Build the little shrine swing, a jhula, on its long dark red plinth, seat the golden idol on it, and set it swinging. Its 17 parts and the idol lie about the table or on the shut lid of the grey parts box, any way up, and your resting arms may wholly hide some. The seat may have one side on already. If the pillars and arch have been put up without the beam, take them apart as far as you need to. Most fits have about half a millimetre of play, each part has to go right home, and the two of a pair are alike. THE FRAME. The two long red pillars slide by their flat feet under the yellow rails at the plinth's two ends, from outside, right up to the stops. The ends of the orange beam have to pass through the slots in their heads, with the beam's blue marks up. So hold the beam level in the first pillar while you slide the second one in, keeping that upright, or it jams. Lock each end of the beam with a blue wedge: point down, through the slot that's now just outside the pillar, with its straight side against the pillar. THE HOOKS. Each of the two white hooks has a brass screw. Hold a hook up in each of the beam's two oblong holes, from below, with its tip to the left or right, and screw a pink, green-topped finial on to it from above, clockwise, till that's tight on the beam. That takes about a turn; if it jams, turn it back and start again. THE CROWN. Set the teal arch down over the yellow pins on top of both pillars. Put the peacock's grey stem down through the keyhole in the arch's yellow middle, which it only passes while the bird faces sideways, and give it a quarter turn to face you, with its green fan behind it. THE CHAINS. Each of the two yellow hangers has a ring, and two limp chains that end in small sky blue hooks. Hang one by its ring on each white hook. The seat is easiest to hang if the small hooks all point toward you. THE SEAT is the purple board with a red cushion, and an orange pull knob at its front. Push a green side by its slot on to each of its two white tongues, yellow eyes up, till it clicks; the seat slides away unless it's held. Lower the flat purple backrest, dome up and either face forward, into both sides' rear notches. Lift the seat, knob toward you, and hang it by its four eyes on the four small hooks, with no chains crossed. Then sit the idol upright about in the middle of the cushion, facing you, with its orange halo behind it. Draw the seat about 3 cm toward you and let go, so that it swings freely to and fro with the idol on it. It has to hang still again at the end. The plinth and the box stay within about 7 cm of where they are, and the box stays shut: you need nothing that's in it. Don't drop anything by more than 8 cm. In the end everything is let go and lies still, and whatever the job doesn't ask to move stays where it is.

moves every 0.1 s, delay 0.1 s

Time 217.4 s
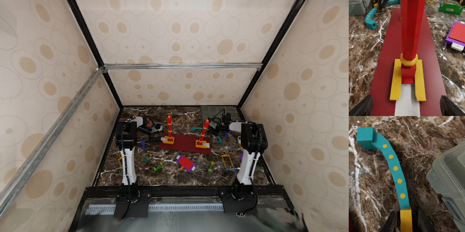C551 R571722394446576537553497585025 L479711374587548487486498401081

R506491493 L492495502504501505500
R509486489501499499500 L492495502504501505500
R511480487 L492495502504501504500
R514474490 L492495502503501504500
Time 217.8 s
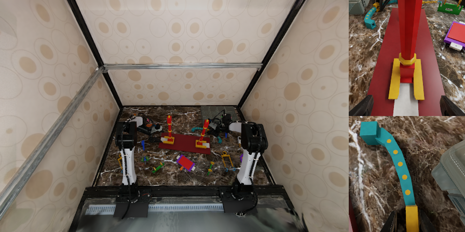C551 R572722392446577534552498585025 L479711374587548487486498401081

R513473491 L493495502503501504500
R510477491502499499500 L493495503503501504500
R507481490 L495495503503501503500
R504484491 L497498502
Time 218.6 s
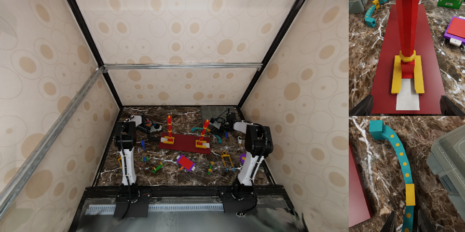C551 R577716389447578535553498585025 L476709374584552487484501401081

R504481500505500500500
R503484499504500500500
R502486499503500500500
R502487499
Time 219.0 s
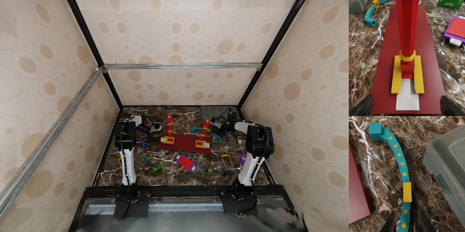C551 R577715389448577536553496585025 L476709374584552487484501401081

R502487499
R501487499503500500500
R501489499503500500500
R501494499
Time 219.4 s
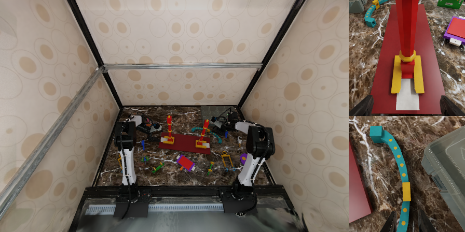C551 R578711389448576538553494585025 L476709374584552487484501401081

hold
R500503499
R499503499
R499502499
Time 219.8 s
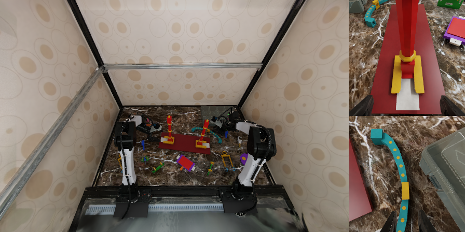C551 R578711389448576538553494585025 L476709374584552487485501401080

R499502499
R499502500
hold
L497500508495493504495
L494500516491487509495
L492494524485477515473
L490486530480470519476
L487475535479463519464
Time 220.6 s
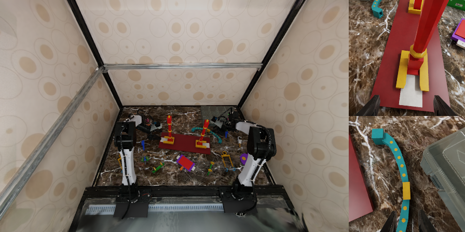C551 R578711389448576538553494585025 L474709380579561494506484402047

L486468539480459518476
L484466540481455514467
L483465539482452511478
L483463538484450507482
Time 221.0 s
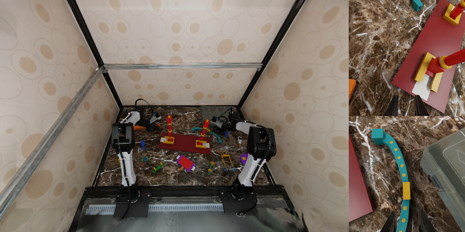C551 R578711389448576538553494585025 L470701389570571509542470414006

L482458539487449505494
L489451540492452502500
L495445540497455499500
L516439535503464496500
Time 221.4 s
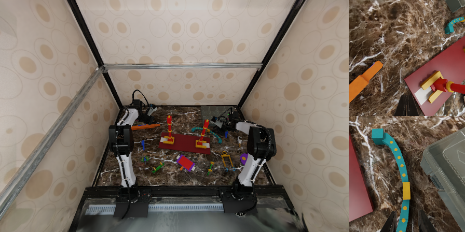C551 R578711389448576538553494585025 L466690398558576527576461447000

L534435531507471495500
L548429527511478493500
L555425524514481491500
L553422519515482488500
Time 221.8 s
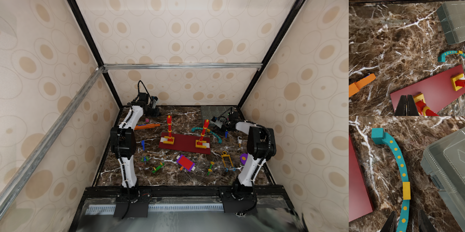C551 R578711389448576538553494585025 L483674403555573541583457464000

L551419515516483486500
L550415510516483484500
L550411506516484482500
L549407500516485479500
